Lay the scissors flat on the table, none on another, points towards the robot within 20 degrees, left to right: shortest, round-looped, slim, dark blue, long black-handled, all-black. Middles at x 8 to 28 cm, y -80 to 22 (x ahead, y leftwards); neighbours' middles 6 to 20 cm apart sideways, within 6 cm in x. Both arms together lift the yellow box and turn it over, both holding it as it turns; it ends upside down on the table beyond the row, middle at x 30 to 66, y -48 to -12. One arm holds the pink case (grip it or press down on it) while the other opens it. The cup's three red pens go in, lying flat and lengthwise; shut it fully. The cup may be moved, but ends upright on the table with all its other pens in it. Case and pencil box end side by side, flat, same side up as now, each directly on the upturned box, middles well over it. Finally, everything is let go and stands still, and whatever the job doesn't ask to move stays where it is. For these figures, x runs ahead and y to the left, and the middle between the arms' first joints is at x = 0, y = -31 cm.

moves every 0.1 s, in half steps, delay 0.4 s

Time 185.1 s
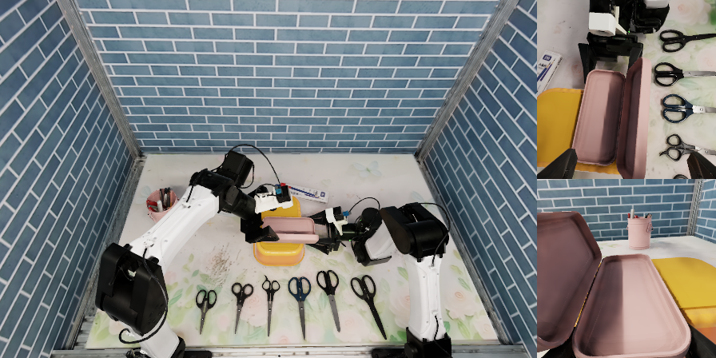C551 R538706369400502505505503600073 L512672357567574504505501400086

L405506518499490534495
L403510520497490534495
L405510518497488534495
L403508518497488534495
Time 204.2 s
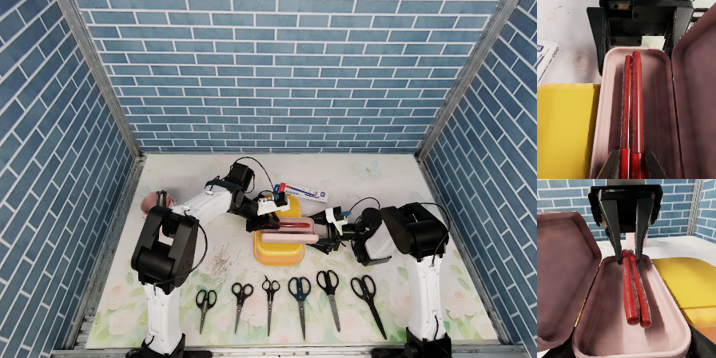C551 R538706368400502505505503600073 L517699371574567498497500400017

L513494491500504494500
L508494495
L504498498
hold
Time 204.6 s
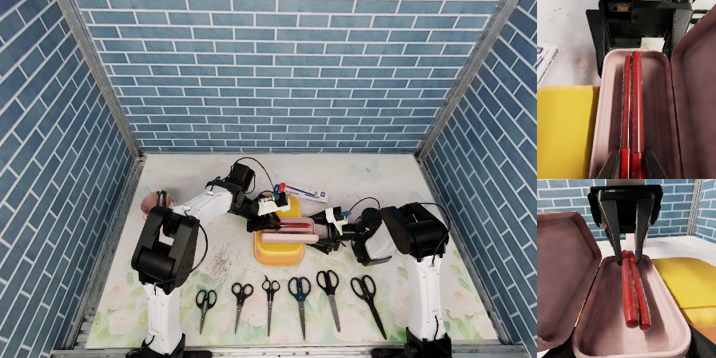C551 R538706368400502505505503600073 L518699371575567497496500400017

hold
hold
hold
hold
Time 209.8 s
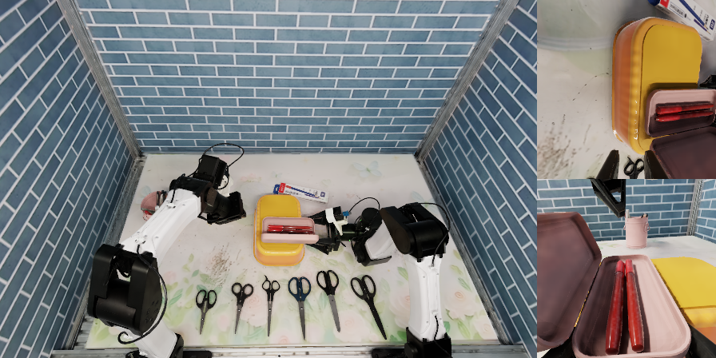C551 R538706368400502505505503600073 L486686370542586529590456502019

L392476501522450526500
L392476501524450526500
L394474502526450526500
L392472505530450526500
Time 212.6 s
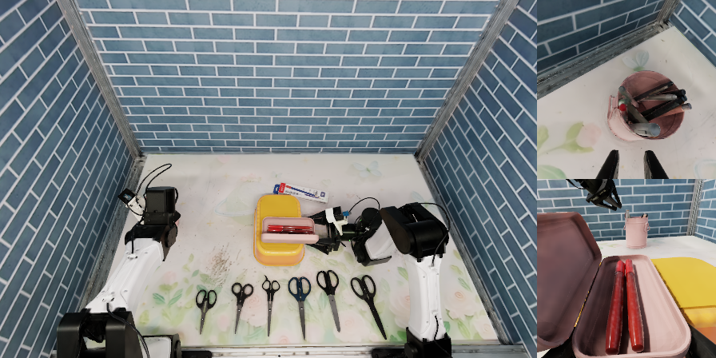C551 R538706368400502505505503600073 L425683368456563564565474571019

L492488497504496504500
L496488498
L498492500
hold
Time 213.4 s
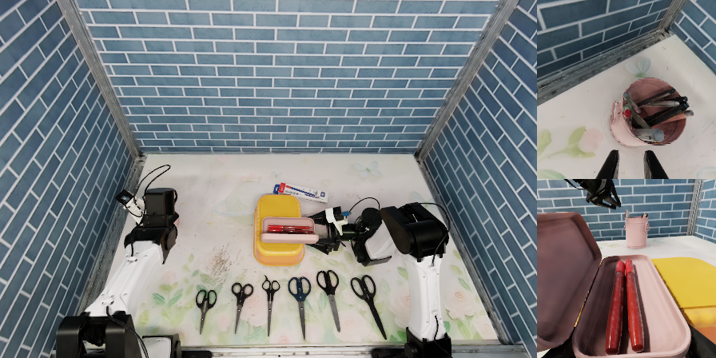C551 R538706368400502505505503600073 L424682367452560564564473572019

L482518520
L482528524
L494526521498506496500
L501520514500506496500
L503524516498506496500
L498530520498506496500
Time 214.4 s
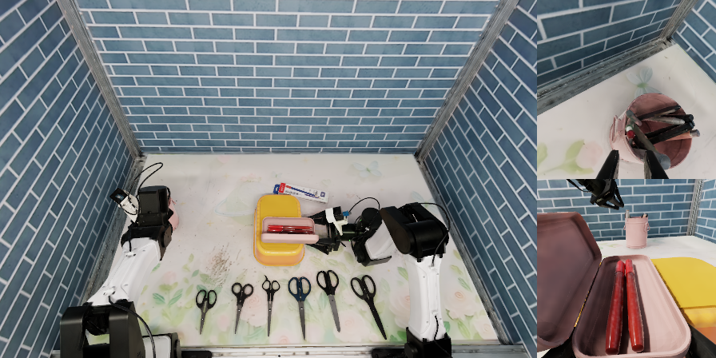C551 R538706368400502505505503600073 L419683370451558565562472573019

L501524516498506498500
L499522514498506498500
L499528516496506496500
L501530516496506496500
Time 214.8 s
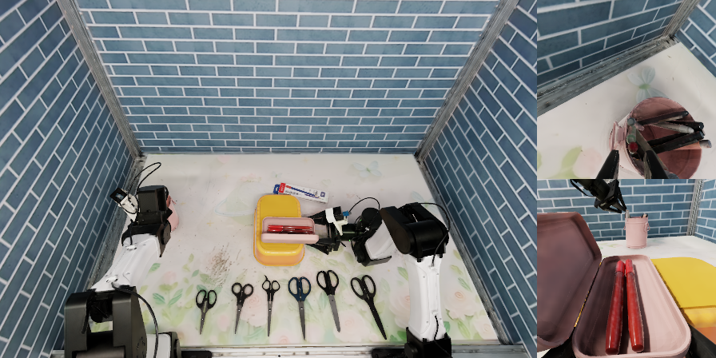C551 R538706368400502505505503600073 L417687373451559564562472573019

L503524512496506496500
L505518510498506496500
L507514507498506498500
L507514507498506498500
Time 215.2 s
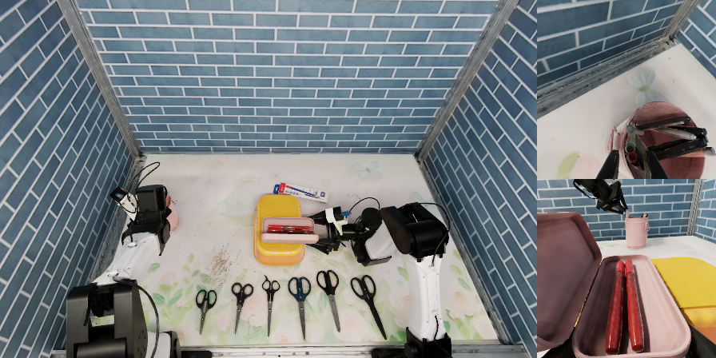C551 R538706368400502505505503600073 L416688374451559564562472573019

L507516507496506498495
L508516505496506496495
L506516504496504496495
L504510502498502498495
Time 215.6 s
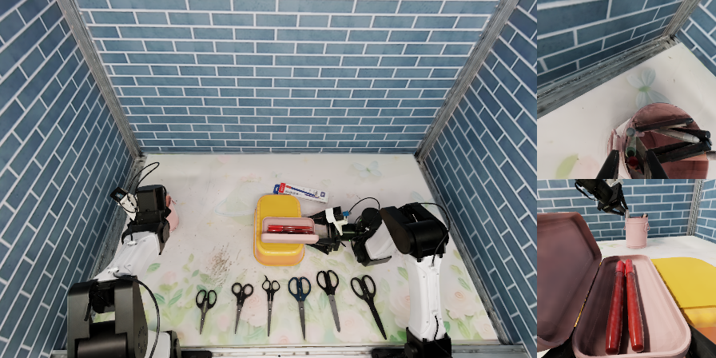C551 R538706368400502505505503600073 L415688375451559564562472573019

L502504502500502498495
L502502500500500500495
L500502500500500500495
L500502500500500500495
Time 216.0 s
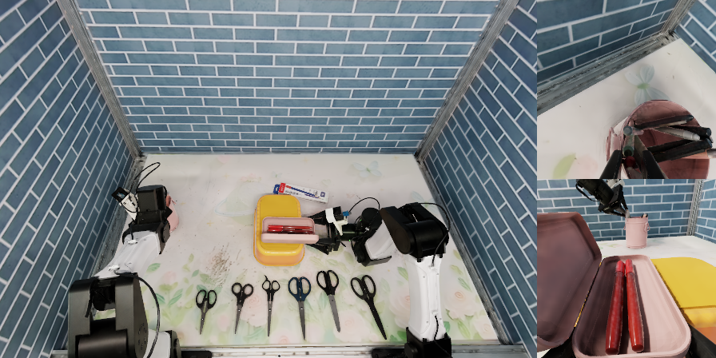C551 R538706368400502505505503600073 L416690376453560565563472572013

L500500500500500500495
L500500500500500500495
L500500498500500500495
L500500498500500500508
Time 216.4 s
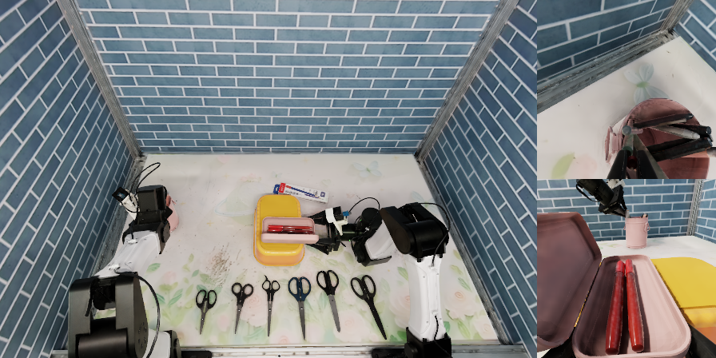C551 R538706368400502505505503600073 L416690376453560565564472572007

hold
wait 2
L496484494
L491468491
L489450487
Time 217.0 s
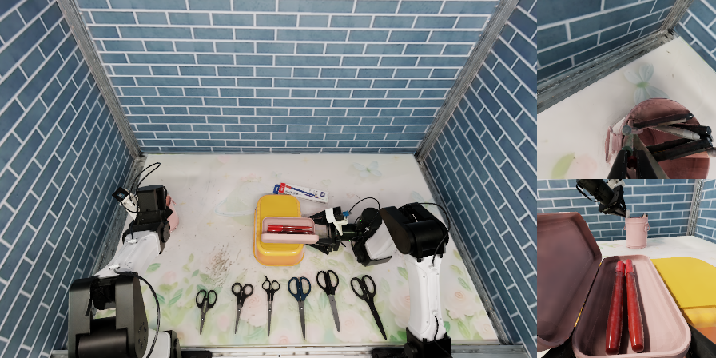C551 R538706368400502505505503600073 L416690376453560565564472572006

L487434487
L487424489
L489426487
L491432485
L493434483
L493432483
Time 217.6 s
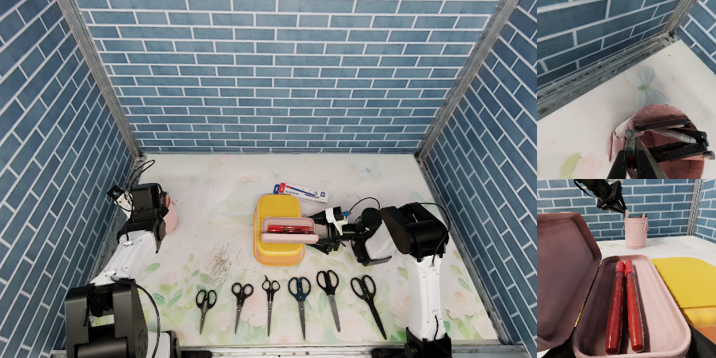C551 R538706368400502505505503600073 L414684374453560565563472572007

L493432483
L491430483
L490432481
L492432481
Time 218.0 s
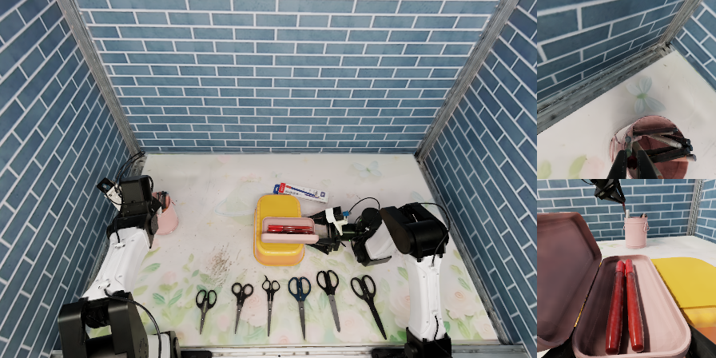C551 R538706368400502505505503600073 L412677373453560565563472572007

L494432478
L494432478
L494432478
L498430480
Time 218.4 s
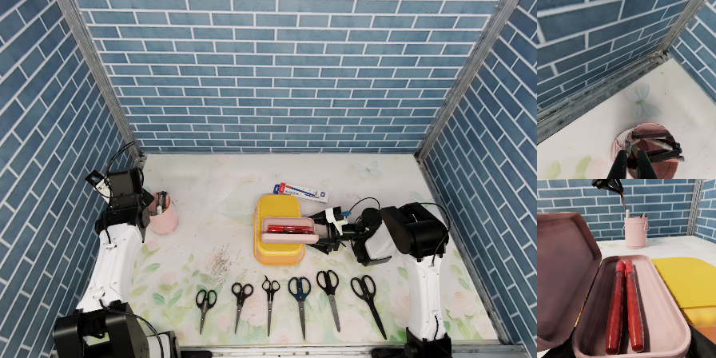C551 R538706368400502505505503600073 L410668372453560565563472572007

L503428484
L505434488
L503444488
L527468490493500491500
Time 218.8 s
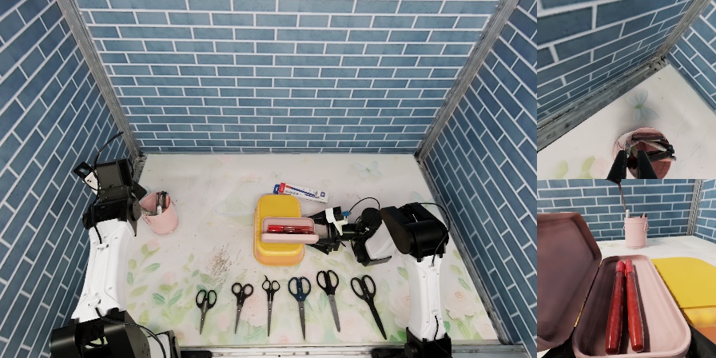C551 R538706368400502505505503600073 L408659370453560565563472572007

L554486494490500481500
L578498496488500473500
L594502494487498467500
L596504490487496465500
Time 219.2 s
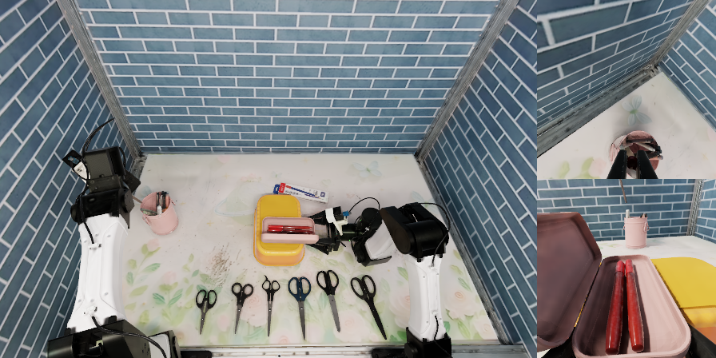C551 R538706368400502505505503600073 L408649369453559566564470571007

L563506485490492473500
L563512483488492473500
L571514484488492471500
L592512493487494465500
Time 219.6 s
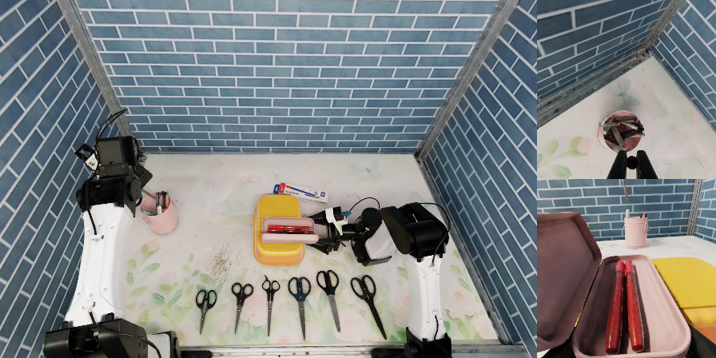C551 R538706368400502505505503600073 L420647371462566565562466571007

L569510490490494473500
L565514489488492473500
L571520486486492471500
L590522491485494467500
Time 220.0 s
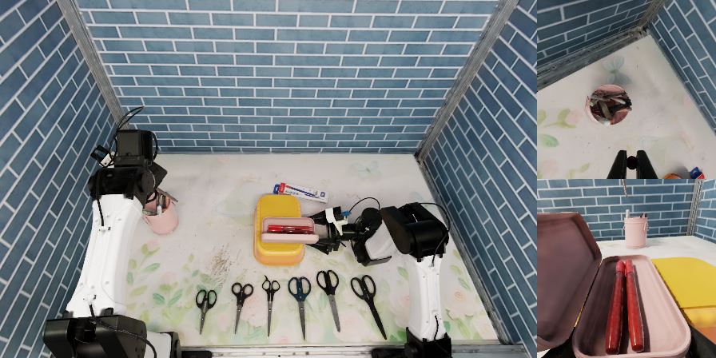C551 R538706368400502505505503600073 L433649371472574561556461573007

L567516489488494473500
L565520487486492473500
L569522486486492471500
L588528491485494467500
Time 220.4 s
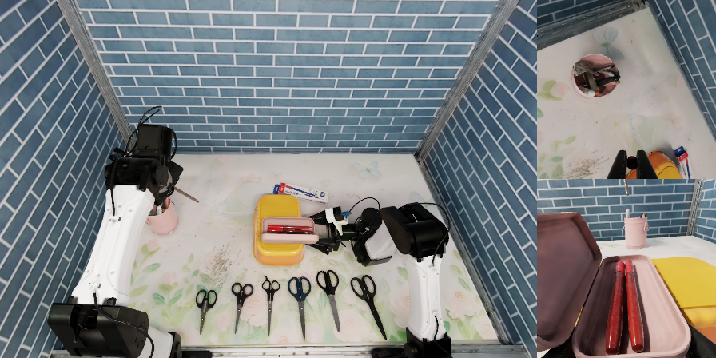C551 R538706368400502505505503600073 L442651372480579557551458575007

L565522489486494475500
L563524489486492475500
L569526490484492473500
L586534491483494469500
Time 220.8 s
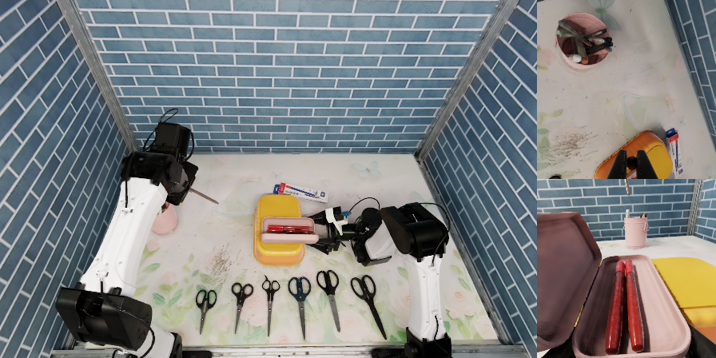C551 R538706368400502505505503600073 L454656372492585552543456579007

L565526491486494475500
L563530491484492475500
L566536493484492473500
L582548493480494470500
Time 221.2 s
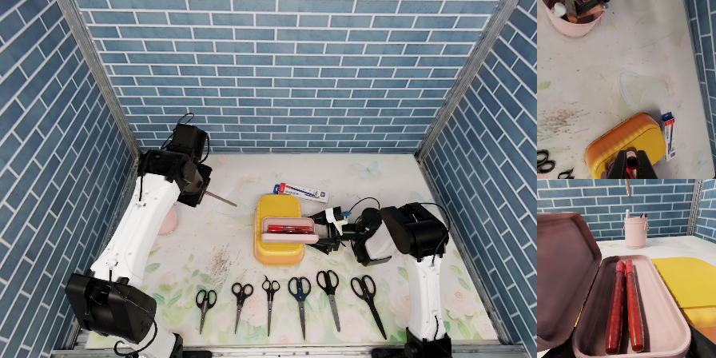C551 R538706368400502505505503600073 L463660372500588547537456582007

L564540493482496477500
L564542493480494476500
L568546493480494474500
L580556492478494472500
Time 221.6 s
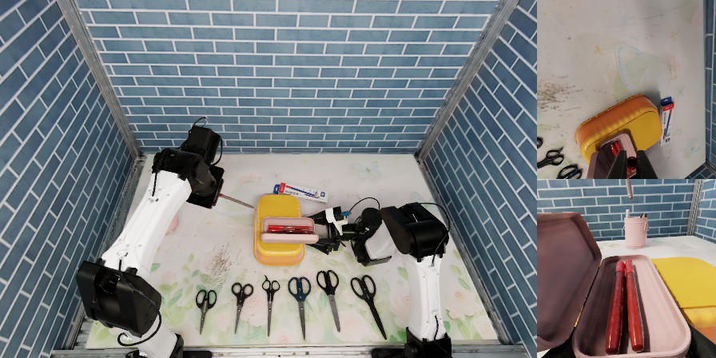C551 R538706368400502505505503600073 L472665372510590542530457585007

L563546489480494480500
L563546491480494478500
L565546491478494476500
L575558490476494472500
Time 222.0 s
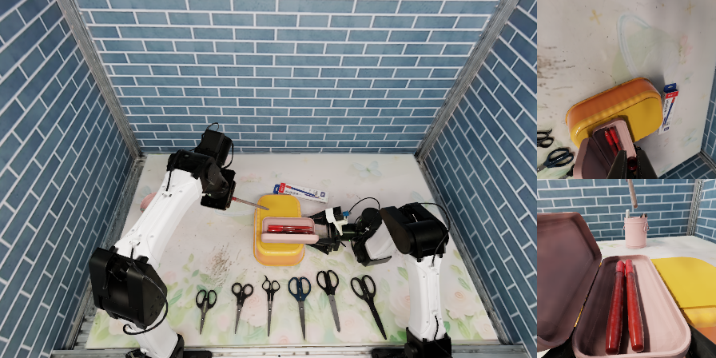C551 R538706368400502505505503600073 L481671373519591536524460588007

L561550489478496478500
L561550487476496478500
L559544489478494478500
L561546489478496478500
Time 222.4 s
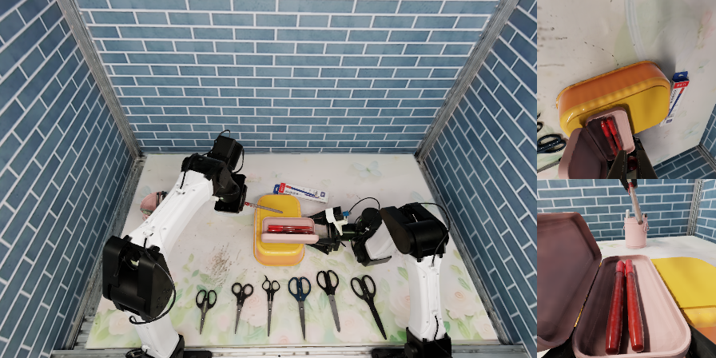C551 R538706368400502505505503600073 L490678373529591530518464592007

L557548485476496482500
L545534486481498485500
L537526487483498487500
L533522483485498489500
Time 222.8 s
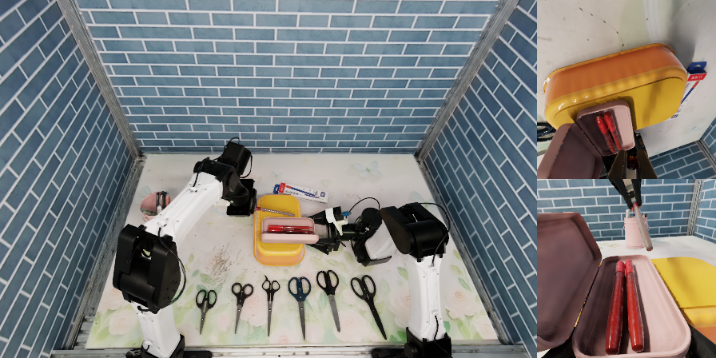C551 R538706368400502505505503600073 L498686374538590523513470595007

L531526481483498491500
L528528480483498491500
L525526482483498493500
L523524482483498493500
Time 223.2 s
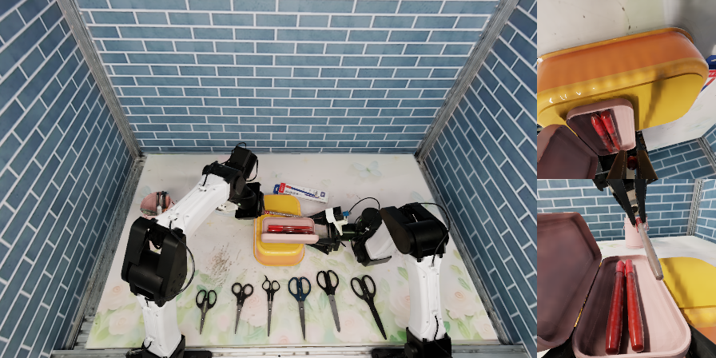C551 R538706368400502505505503600073 L504691374544588519510475596007

L523524482483500493500
L522522480486500495500
L518518480486500497500
L514514479488500497500
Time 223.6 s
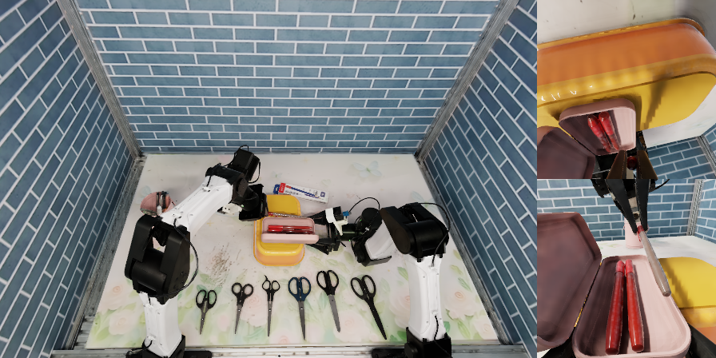C551 R538706368400502505505503600073 L507693375547587517508477597007

L512512479488500499500
L510510479488500499500
L508510479488500499500
L508510479488500499500
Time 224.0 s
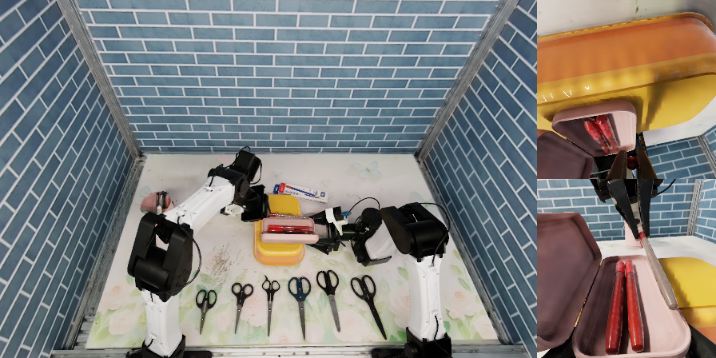C551 R538706368400502505505503600073 L508695375549586515507479597007

L507510481490500501500
L503508484492500501500
L499506490494500500500
L498504494
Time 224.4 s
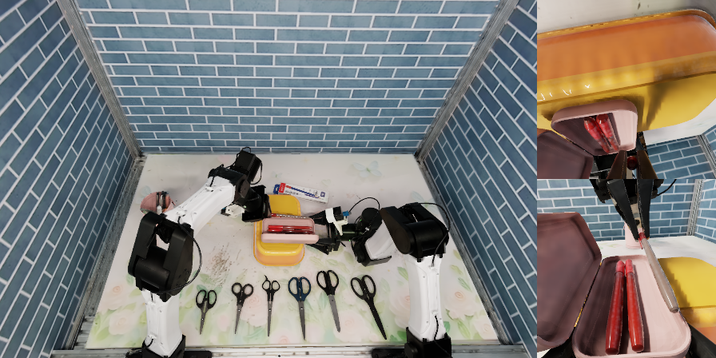C551 R538706368400502505505503600073 L509695374550586514507480598007

L498502498
hold
hold
L498506502
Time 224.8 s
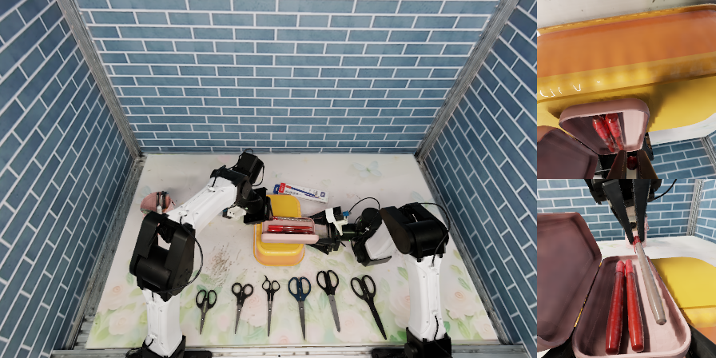C551 R538706368400502505505503600073 L510696372550586511507483598007

L498512502
L498514502
L500514506
L501512510
L501512510
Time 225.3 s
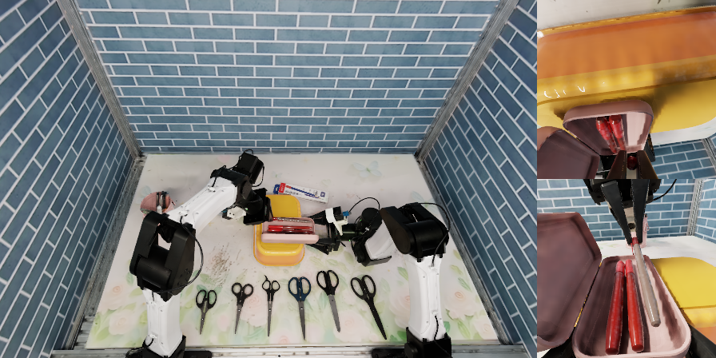C551 R538706368400502505505503600073 L510697372549586510507484598007

L501508510
L503502510
L503498510504500500514
L501498510504500500511
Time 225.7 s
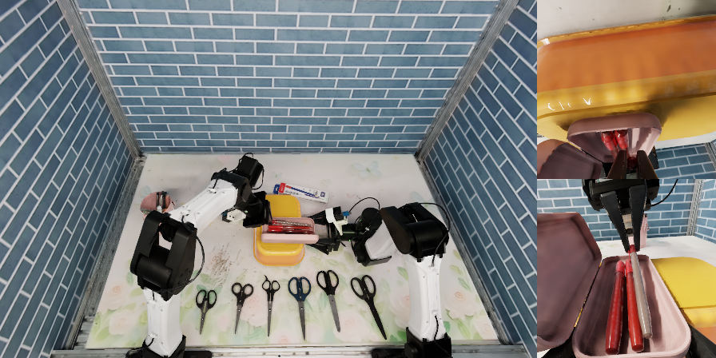C551 R538706368400502505505503600073 L509699371549587509507486599007

L501496510504500500507
L501496510
L501494508
L501494508
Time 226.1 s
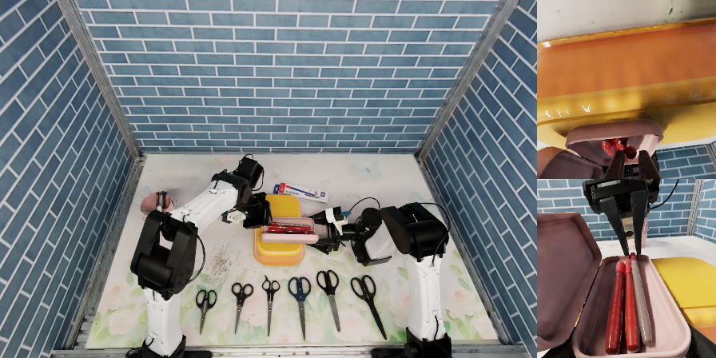C551 R538706368400502505505503600073 L509700371549587509507486599014

L500496506
L500496506
L500496504
L500496504
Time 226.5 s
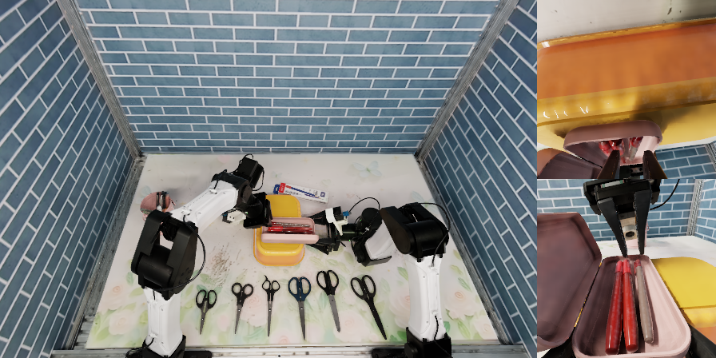C551 R538706368400502505505503600073 L510700371549587510507485599017

L500496504
L500496504
hold
hold
hold
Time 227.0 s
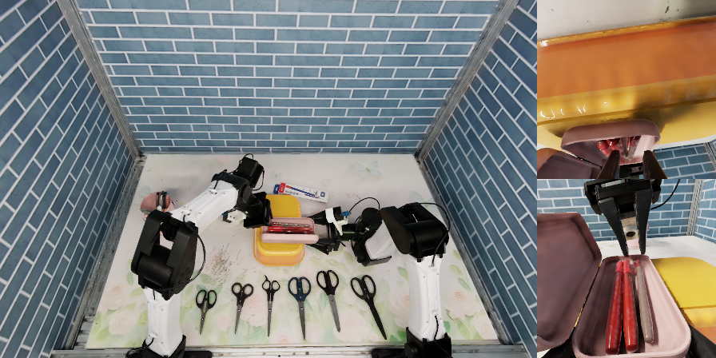C551 R538706368400502505505503600073 L510700372549586510507484598017

hold
L498480498
L498458498
L500432498
L498416494
L496414480500504504495
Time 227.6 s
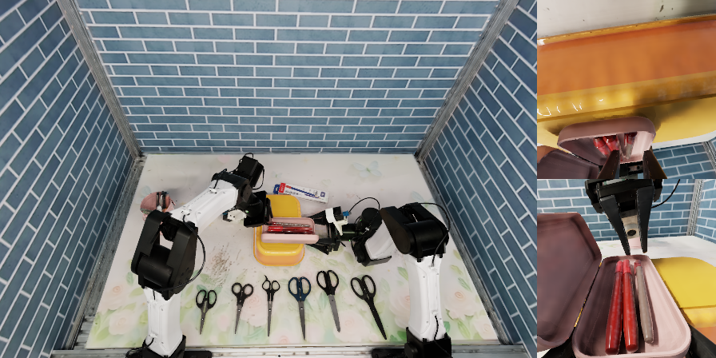C551 R538706368400502505505503600073 L510700372549586511507484598017

L495420466500508506495
L497410440505514512495
L506386419513520513495
L510390405517522513495
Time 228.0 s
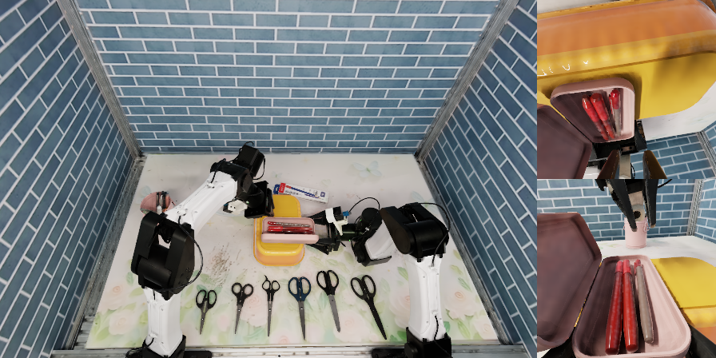C551 R538706368400502505505503600073 L511689375550585513507481598017

L508406397519520511495
L502436396515516511495
L496468424509510509495
L496508430507508511500
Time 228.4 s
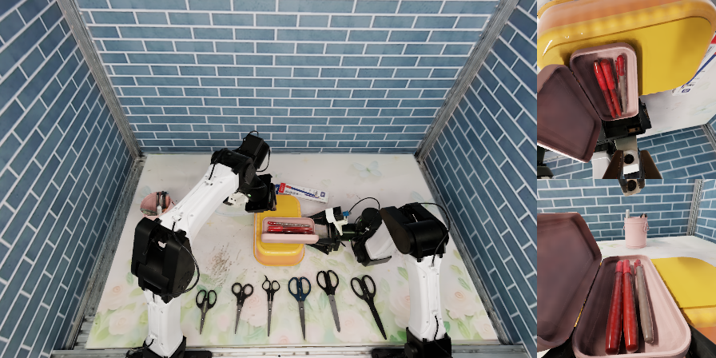C551 R538706368400502505505503600073 L513674368547587514516476596009

L499536434509508511500
L506548423513512511500
L508520449514508503508
L508520471518506499500
